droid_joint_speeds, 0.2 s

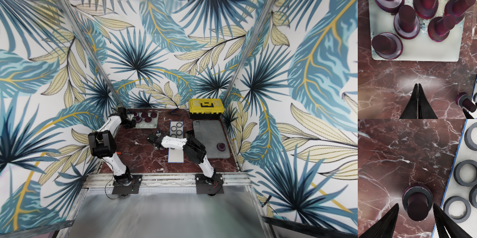R joints 62 121 90 -43 18 44, 260 80 47, 38 9 -92, 26 -97 1, 65. L joints 9 106 85 -50 12 1, 417 334 105, 31 -16 -94, 6 -98 19, 0. Camera -110 -56 888, 62 -2 -79, -2 -100 2

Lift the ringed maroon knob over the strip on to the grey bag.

[0.02, 0.01, 0.01, -0.01, 0.01, 0.02, 0.32, 0.10, 0.35, 0.47, -0.01, -0.15, 0.27, 0.79]
